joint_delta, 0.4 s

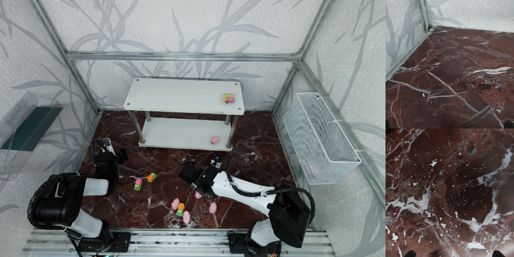R joints 56 85 58 -55 34 79, 231 -136 108, 52 -23 -83, -43 -90 -2, 59. L joints -1 91 21 51 -22 -3, 385 355 98, 89 34 -30, 34 -94 -6, 91. Camera -110 -52 894, 62 0 -78, 1 -100 0

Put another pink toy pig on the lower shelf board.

R766463403386492790501
